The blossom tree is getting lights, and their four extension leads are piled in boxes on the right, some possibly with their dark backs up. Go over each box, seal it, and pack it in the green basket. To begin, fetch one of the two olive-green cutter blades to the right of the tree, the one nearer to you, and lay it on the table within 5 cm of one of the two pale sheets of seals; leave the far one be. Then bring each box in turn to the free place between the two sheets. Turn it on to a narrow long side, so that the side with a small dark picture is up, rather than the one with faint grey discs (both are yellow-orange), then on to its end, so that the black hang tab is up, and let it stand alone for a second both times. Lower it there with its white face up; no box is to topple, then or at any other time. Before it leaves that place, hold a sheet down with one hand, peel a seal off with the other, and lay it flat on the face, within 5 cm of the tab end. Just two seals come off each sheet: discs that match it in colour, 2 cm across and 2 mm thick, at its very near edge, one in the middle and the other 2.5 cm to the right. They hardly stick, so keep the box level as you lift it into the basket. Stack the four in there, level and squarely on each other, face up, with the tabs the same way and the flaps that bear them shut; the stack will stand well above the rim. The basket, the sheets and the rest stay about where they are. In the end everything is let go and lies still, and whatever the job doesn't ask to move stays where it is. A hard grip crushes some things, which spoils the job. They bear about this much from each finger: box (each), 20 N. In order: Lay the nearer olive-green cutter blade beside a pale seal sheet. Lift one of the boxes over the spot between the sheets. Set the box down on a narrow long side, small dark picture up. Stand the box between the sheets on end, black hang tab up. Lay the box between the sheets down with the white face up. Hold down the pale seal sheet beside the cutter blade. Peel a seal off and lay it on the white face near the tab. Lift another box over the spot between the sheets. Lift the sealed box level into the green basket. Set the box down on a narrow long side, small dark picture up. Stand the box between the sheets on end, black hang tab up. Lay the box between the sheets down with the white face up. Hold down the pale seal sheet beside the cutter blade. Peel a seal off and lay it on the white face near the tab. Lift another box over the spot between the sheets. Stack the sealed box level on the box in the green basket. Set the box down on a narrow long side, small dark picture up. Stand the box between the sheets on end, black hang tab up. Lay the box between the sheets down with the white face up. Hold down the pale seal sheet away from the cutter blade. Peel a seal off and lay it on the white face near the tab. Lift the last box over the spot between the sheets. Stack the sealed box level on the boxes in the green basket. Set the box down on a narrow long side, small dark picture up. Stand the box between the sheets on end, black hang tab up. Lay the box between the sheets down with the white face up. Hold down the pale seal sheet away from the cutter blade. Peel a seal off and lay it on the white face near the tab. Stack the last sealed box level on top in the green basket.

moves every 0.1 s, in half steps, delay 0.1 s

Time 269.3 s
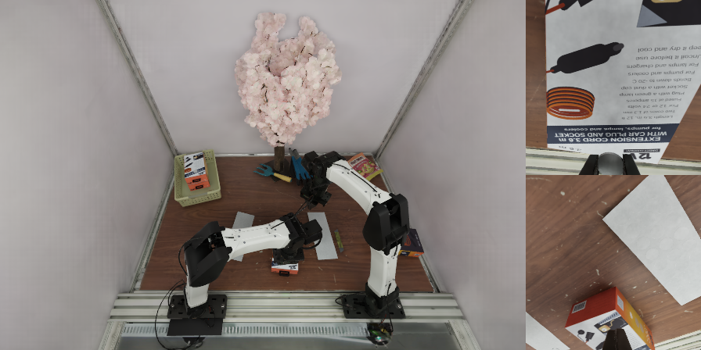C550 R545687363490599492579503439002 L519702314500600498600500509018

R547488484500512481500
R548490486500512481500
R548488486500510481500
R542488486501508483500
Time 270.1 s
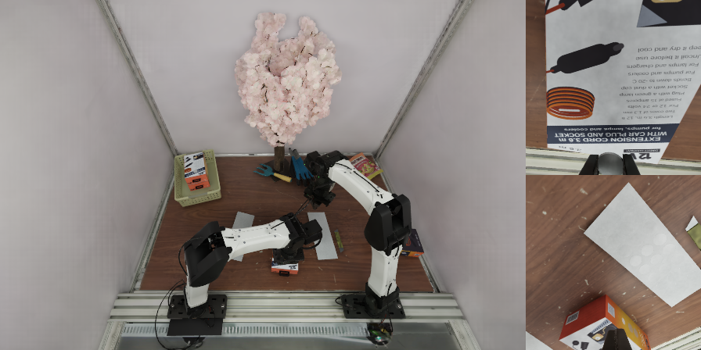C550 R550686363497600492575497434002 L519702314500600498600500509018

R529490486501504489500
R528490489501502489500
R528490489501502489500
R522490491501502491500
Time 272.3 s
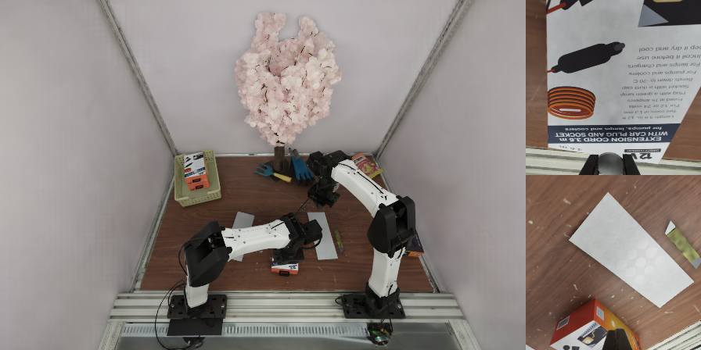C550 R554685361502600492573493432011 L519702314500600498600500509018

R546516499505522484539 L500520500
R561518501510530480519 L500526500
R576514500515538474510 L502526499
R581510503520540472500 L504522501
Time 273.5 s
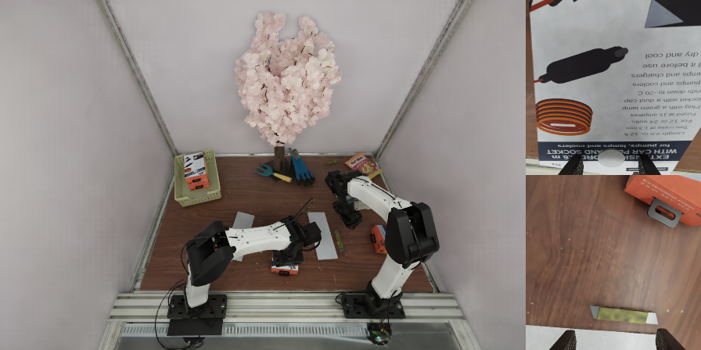C550 R586698351533594491524482404059 L518706314500600498600500509041

R581510484529538465500 L503494501501500497500
R578510480527536466500 L504486501503500495500
R567504486526532470500 L504472501505500490500
R558502489525526473500 L505458503506498487500
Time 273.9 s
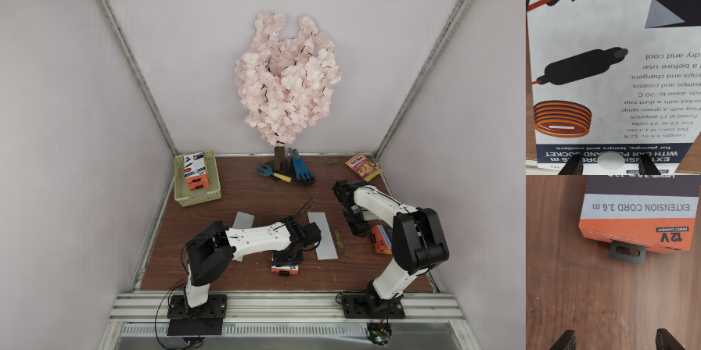C550 R598702345545589491503488401059 L519706314500600498600500509041

R540494499520516479500 L507446502510500484500
R527490506516510484500 L509438501513500483500
R516488510511504488500 L505446490519504487519
R513488508508502491500 L502460480526506496519
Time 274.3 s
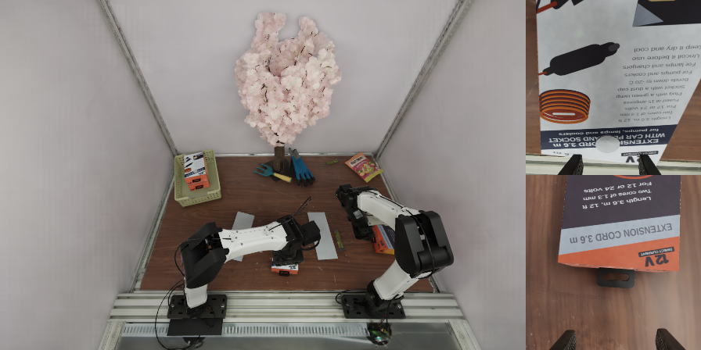C550 R603704344551586492493495400059 L519702314505600501600495508045

R510488505506502492500 L494480470537508503510
R509488503506500492500 L491492467545508508500
R509488503504500492500 L488498470553506508500
R507490502504500494500 L493494479553506501500
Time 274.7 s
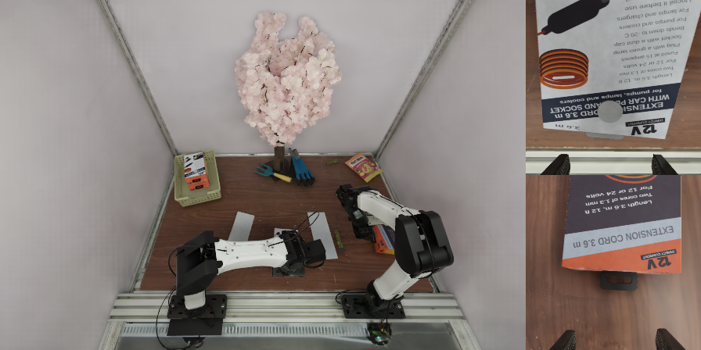C550 R604703344552585493492497400059 L518702306501599514600499499059

R504494501 L495486497545500496500
R503496501 L499480504541500491500
L503478508539500489500
L501478504536500488500
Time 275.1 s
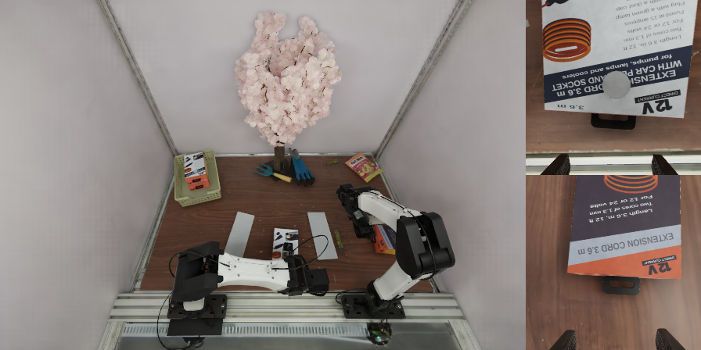C550 R604702345554584495492499400059 L517705301499595532600504493059

L504480499532502489500
L504476507523498488500
L505476509523498488500
L504478505523500488500
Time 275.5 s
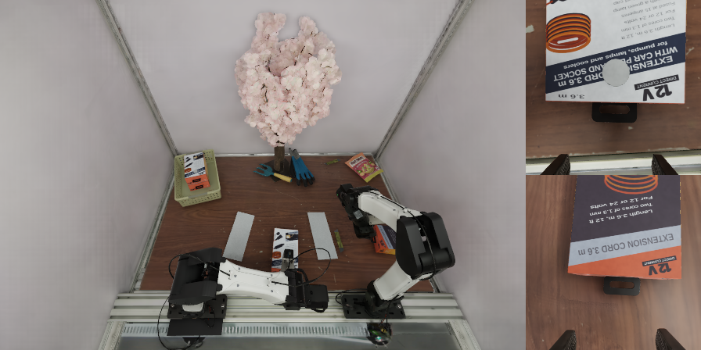C550 R605702345554584495492499400059 L516706299501590543599504490059

L502482499526504489500
L503480501522502491500
L504478507518500490500
L506476513513498489500
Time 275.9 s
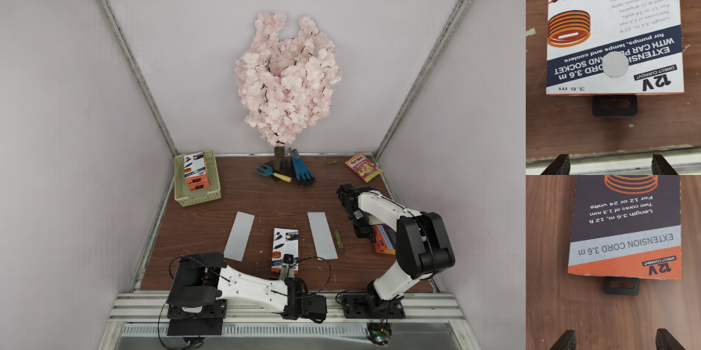C550 R605702345554584495492499400059 L516706297503587549599504487059

L504478511511498490500
L503478509510498492500
L504478507508498493500
L504478507506498494500
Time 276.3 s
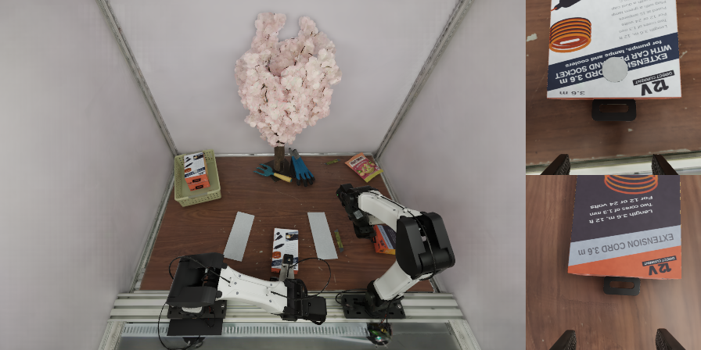C550 R605702345554584495492499400059 L516706298504585552599503488059

L504482505504498494500
L501488504
L501494502
hold
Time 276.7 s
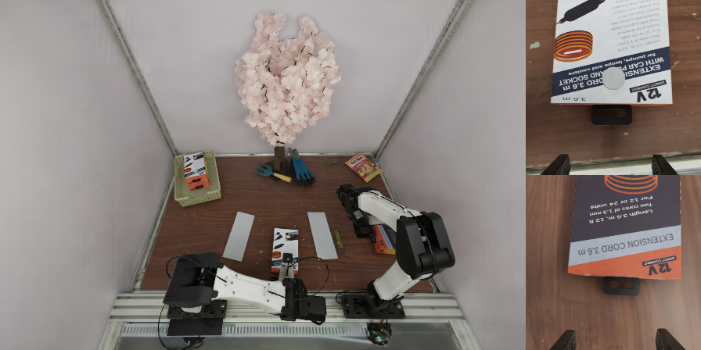C550 R605702345554584495492499400059 L517704299506584554599500489059

hold
hold
hold
hold
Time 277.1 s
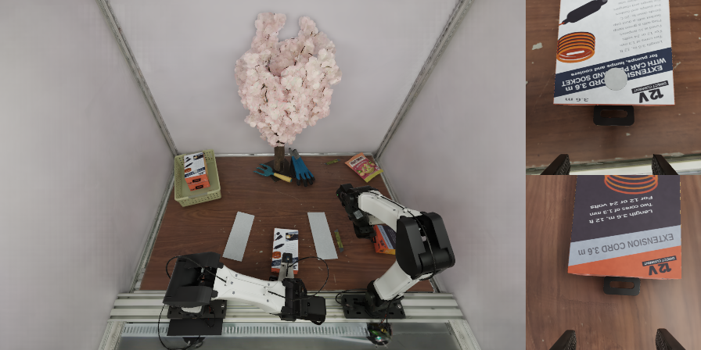C550 R605702345554584495492499400059 L516704299506584555599501489059

hold
hold
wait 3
R503512497
R507524496498502501500
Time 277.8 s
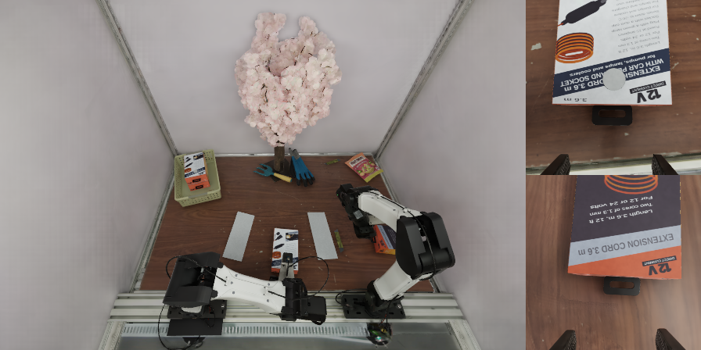C550 R605702345554584495492499400059 L516703299506584555599500489059

R512540492498504501500 L501518504
R517550494500506500500 L501532510
R520558496500508500500 L502552518
R520558497501508502500 L497572524
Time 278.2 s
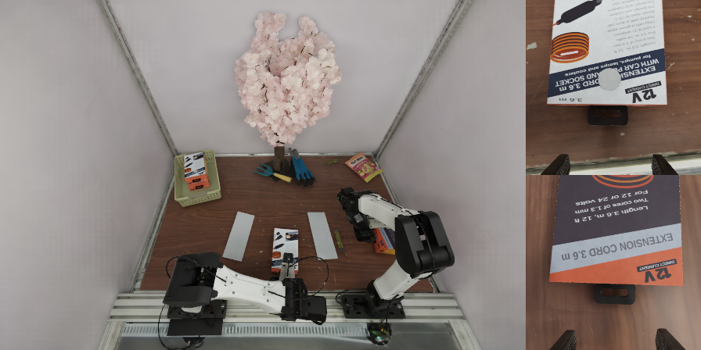C550 R606707342554584492489498401059 L518704299508584554599498489059

R522546503 L495568529
R523534505 L499556530
R523524507 L502538527
R523520505 L502532525
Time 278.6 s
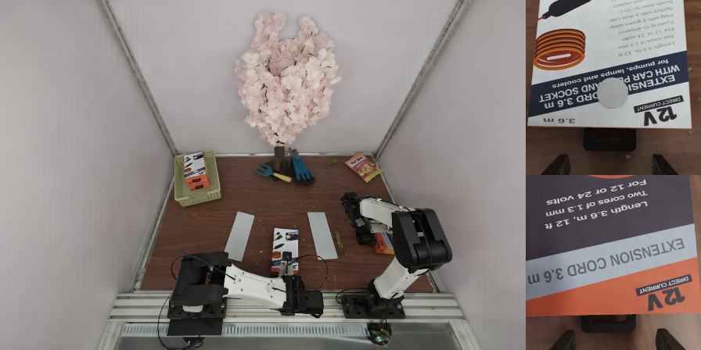C550 R610714341554584491485498401059 L517711303507583555599499490059

R516514503 L496530518
R509510503 L493530511498504507500
R506506504 L489528506498502507500
R505506503 L489526504498502507500
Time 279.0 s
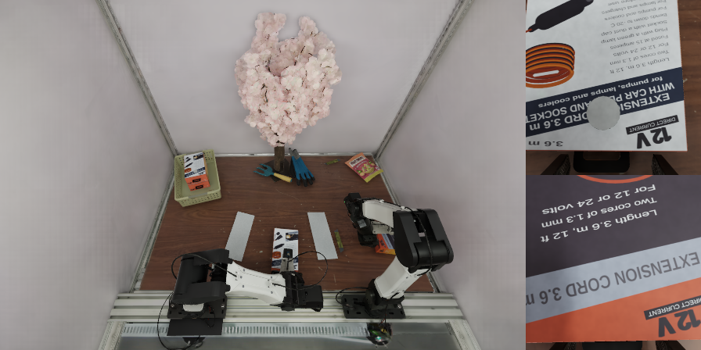C550 R612715342553584492486499401059 L519712305508583555599497489059

R504506501 L487526504498500507500
R504506499 L486526503498500507500
R503504497 L484526503498500507500
R503504497 L488522502498500507500
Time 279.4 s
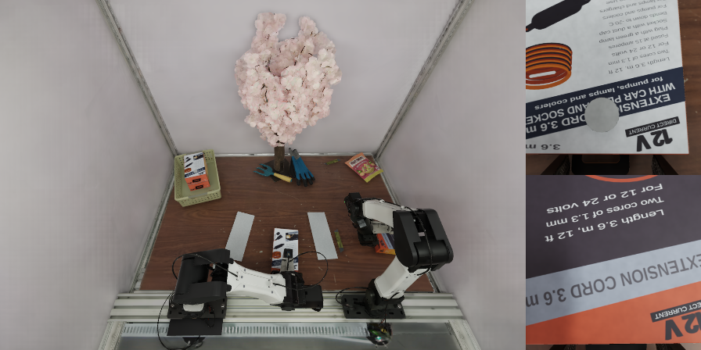C550 R612716342553584492486499401059 L518713306508583555599498489059

R502502499499500498476 L494512500499500503476
R502500499499500498476 L500504500498500501476
R502500499499500498487 L501500497497500499487
R502498499
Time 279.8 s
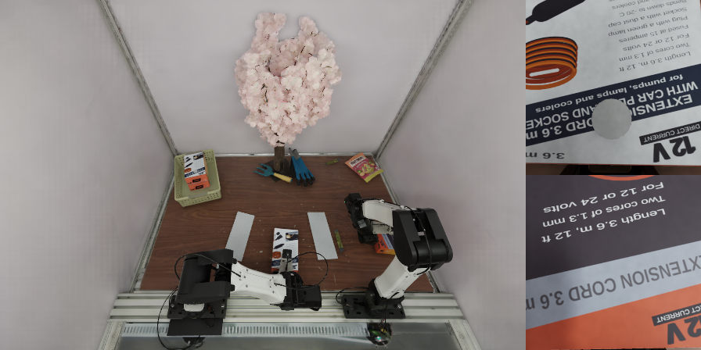C550 R613716342553584491487498401039 L517715306506583555599500489039

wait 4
R501494502501500497500 L501494497
R501488504503500497500 L502488499499500498500
R499476504 L502472499
R497464503 L502458499
R492452503 L502446499
R490442508 L503440501
R488446508506500500500 L506446504
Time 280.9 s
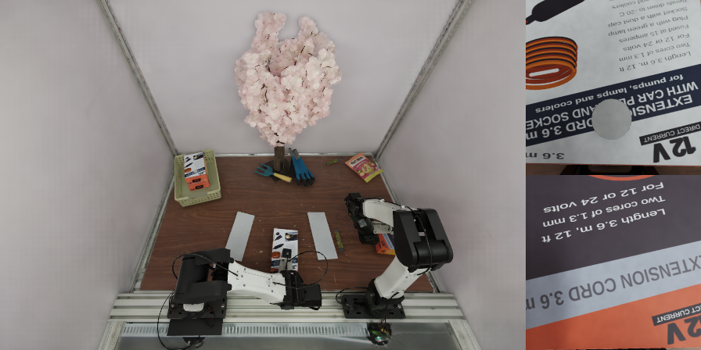C550 R612714341553584490486496401039 L517713305505585553599501489039

R491454505 L504456505
R494466500 L504466505
R494474502 L506470506
R494476506 L510470505505500496500
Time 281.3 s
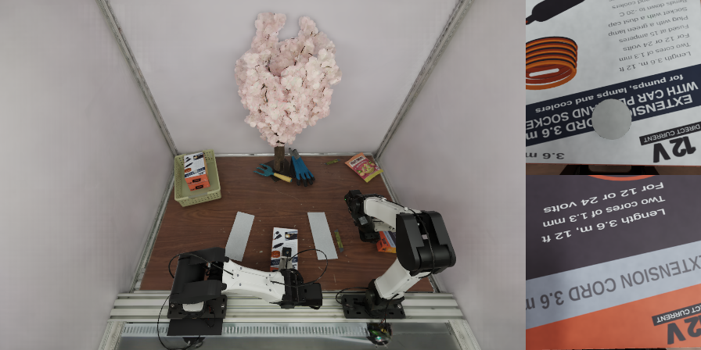C550 R612710341554584489487496401039 L516710305504585552599502488039

R492478509506500500500 L511468507504500494500
R493478511506500500500 L513470506506500494500
R493478511508500499500 L509474508506500494500
R495482510506502500500 L504482507505500496500
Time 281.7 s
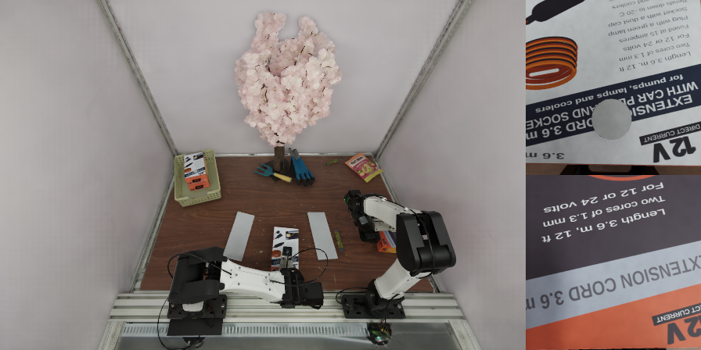C550 R611709341554584489487496401039 L517708305505585552599501488039

R497490505 L502490506
R499496503 L502494506
L502496506
L501496504
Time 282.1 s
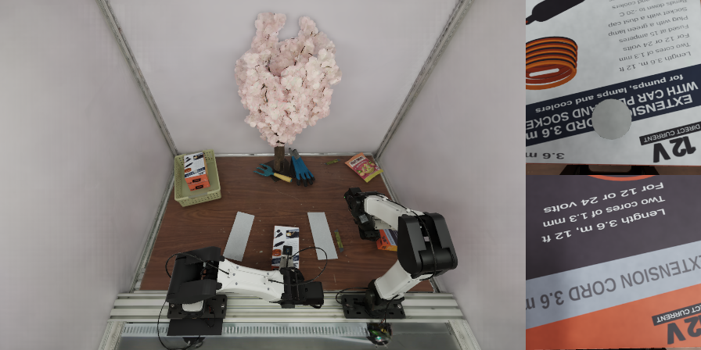C550 R611707342554584491486498401039 L517707305506585553599500488039

hold
hold
hold
hold
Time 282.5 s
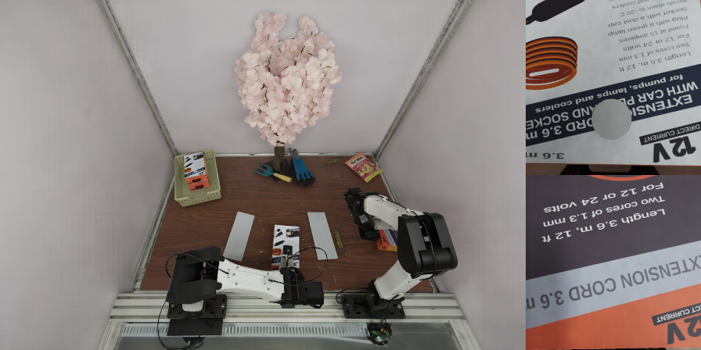C550 R611707342554584491486498401039 L517706306506584554599500488039

hold
R493496498500494500500 L494492506
R487490498499488498500 L486484515500498500500
R473476496501478497500 L468468532500496500500
R466462492503470495500 L454456545501494502500
R466456488502468493500 L447458545501494504500
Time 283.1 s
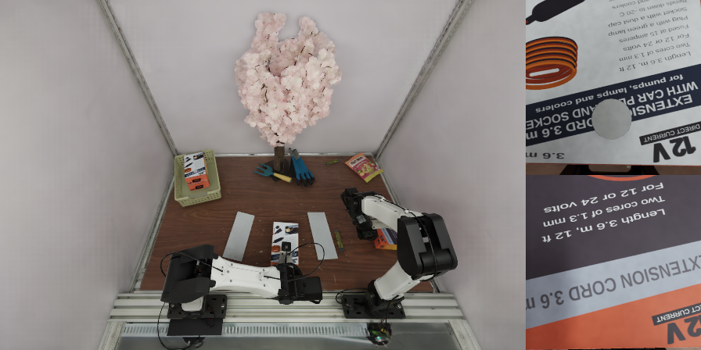C550 R607706343554584495492500400039 L516702309508584554599497490039

R469456483497466492500 L439462544501496508500
R470460480495466491500 L434468543499496511500
R470460480494466489500 L432470544498496513500
R467456484497464491500 L433468545497498511500
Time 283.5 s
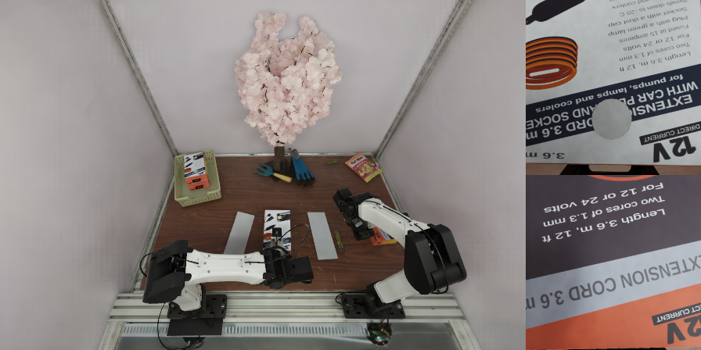C550 R600699342556583507510502401039 L509692317507583556600495495039

R466454486497464491500 L437466544497498509500
R467452490499464490500 L442466540496498508500
R466448492499464490500 L442474542496500508500
R466448492501462489500 L446480545494500506500
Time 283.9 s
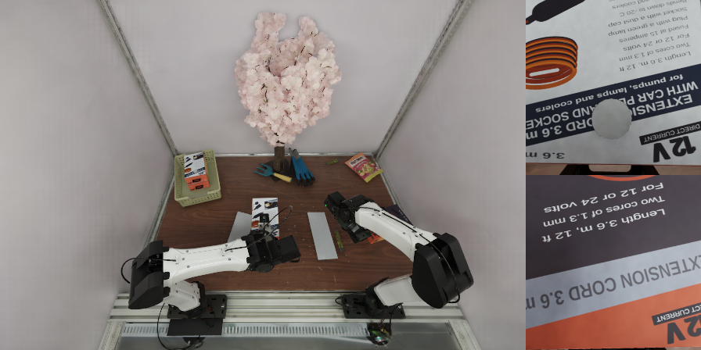C550 R592692340556581517529501404039 L499684326502582557600498499039

R468450492501464491500 L451484548495500504500
R468452492501464491500 L453490547492502503500
R468452494499464490500 L455496549492504501500
R469452496499464490500 L455500549493504498500
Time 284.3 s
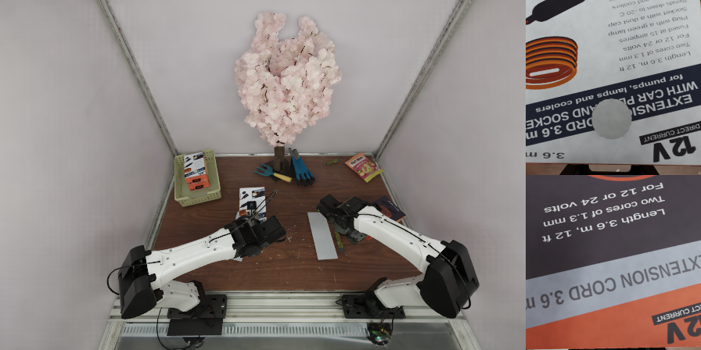C550 R585686339554579529546501411039 L488680336496582558600502505039

R473460501498464488500 L458500552494504496500
R480466503497464486500 L463502552494504496500
R483472506497464484500 L465506554494506496500
R484478509495464485500 L466506556494506494500
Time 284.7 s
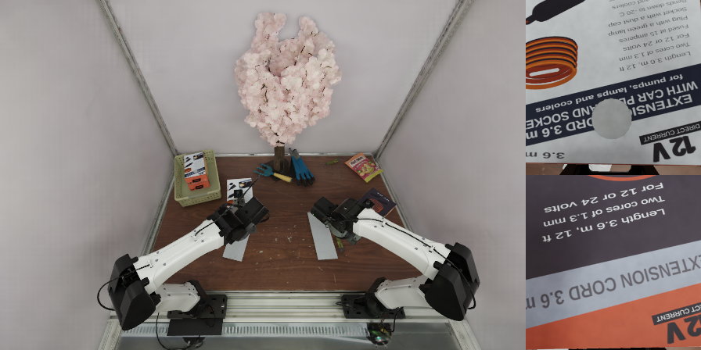C550 R579680339551578537561497421039 L476677345492582557599503510039

R484480516495464485500 L469500559497506492500
R485482518495464485500 L472496562499506490500
R482482521495464485500 L476490567501508489500
R478482522497462484500 L476486573503508489500
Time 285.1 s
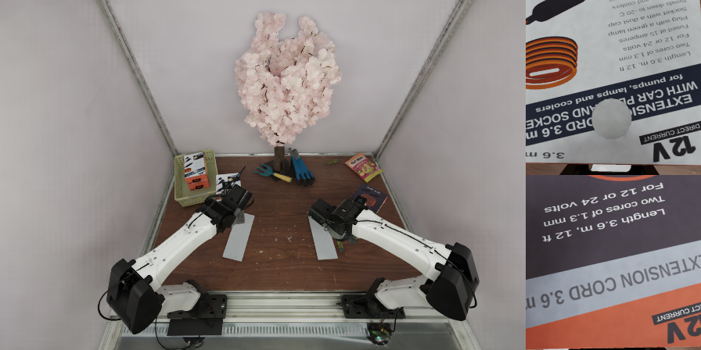C550 R577679339550576541573488433039 L465677353488583554599505514039

R477482525497462486500 L479486577503508489500
R475484525497462486500 L478490579503506489500
R475482525497462486500 L477490582503506489500
R472482524499464485500 L477490582504506488500
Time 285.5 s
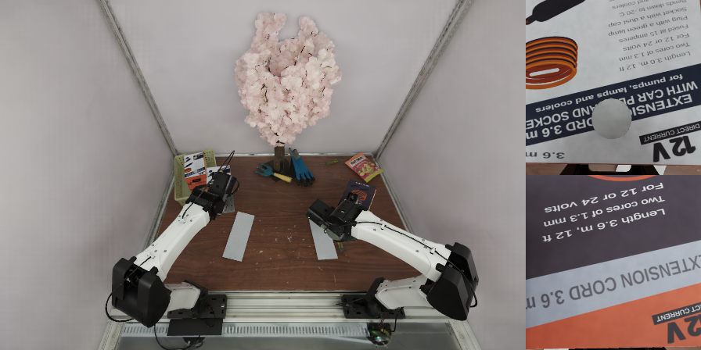C550 R574678341549574546582479447039 L456675362487584553598505517039

R472482524499464485500 L475492582506506487500
R472482524499464485500 L475494584506508487500
R472484524501464483500 L472498587507508489500
R470484525501464483500 L471500590509506489500
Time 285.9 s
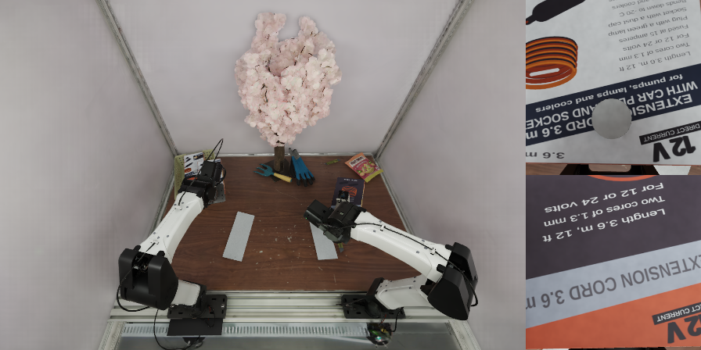C550 R571676342546572551588470463039 L446674372485584552598505520039

R470484525501464483500 L471502590509506489500
R470484525501466483500 L469502590509506489500
R468482525501466483500 L468500593511506488500
R468482523501466483500 L466500594511506488500
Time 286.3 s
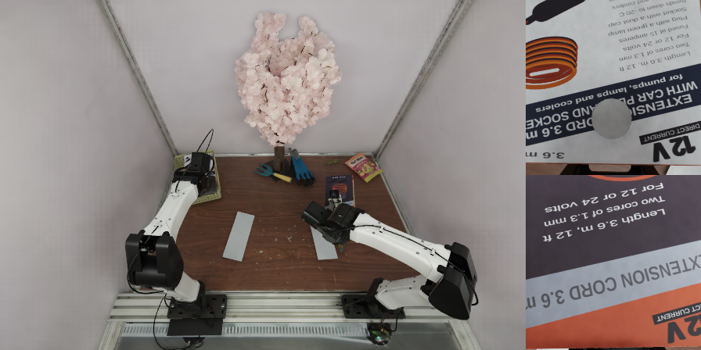C550 R568675343544570557590461480039 L437674382484585551597504523039

R468484523501466483500 L466502594511506490500
R468486523500466481500 L464502594511506490500
R466486524502466480500 L464504594511504490500
R466484524502466480500 L462504595511504490500
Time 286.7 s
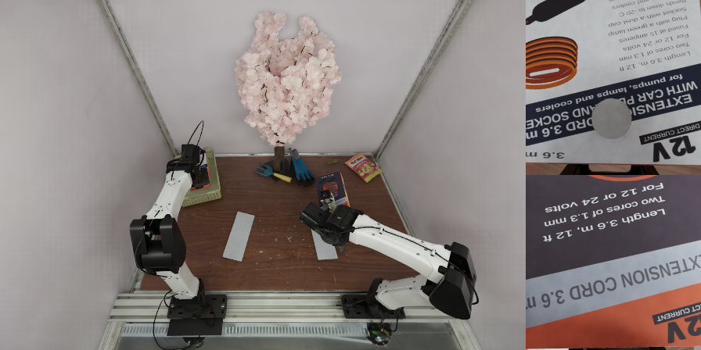C550 R565674344541568561587451496039 L428675392483584551597504526039

R463484523503466482500 L463510590511504490500
R465484522503466482500 L465516585509504491500
R463484521503468482500 L475528571507506489500
R465484520502468480500 L487536563507506489500
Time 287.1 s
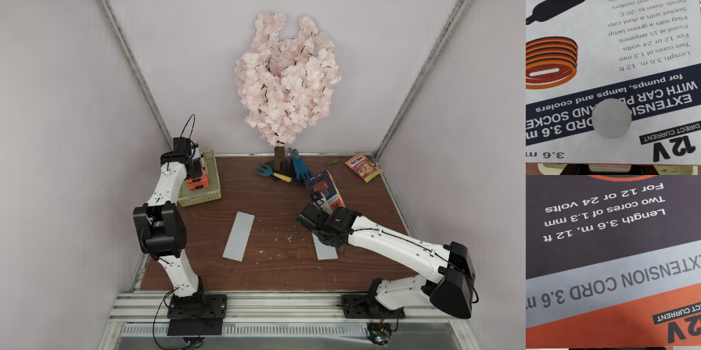C550 R561673345538565566581442511039 L419676402481584551596504529039

R465484520504468480500 L501546546503508489500
R463482521504468480500 L509548541503508489500
R463482521504468482500 L513542538504508488500
R462484519504470482500 L512534536505506490500
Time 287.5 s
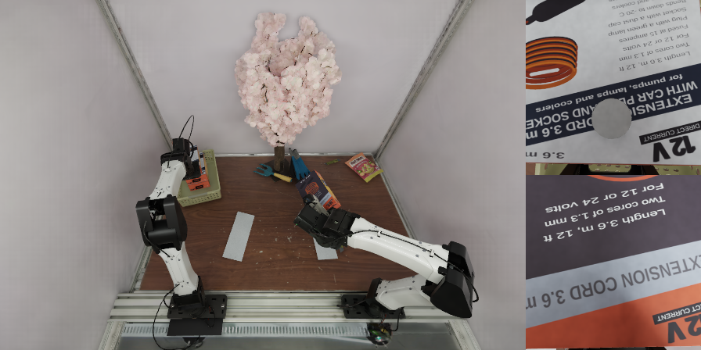C550 R558672346535562570570433525039 L416682404482586548596504529039

R462484519504470482500 L512524536507506489500
R461484517504470480500 L511522534508506491500
R463484516504472482500 L511516534509506491500
R463484516504474482500 L511512532509506491500
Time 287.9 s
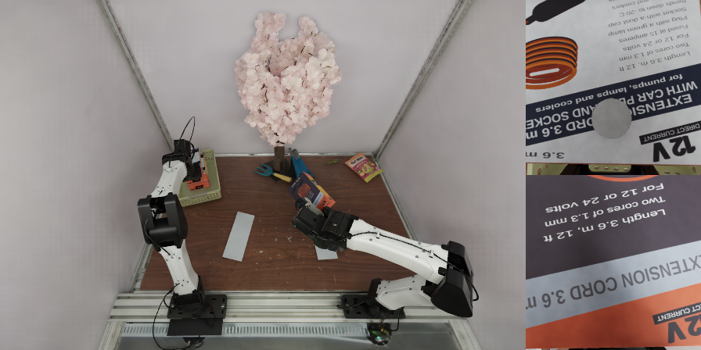C550 R554670347531560574557426536039 L416684405483587546596504528039

R467486515506478487500 L511512532509506491500
R467486515506480487500 L513512532509506491500
R467484515507480489500 L513512532509506491500
R473486515506484494500 L509510527508504491500
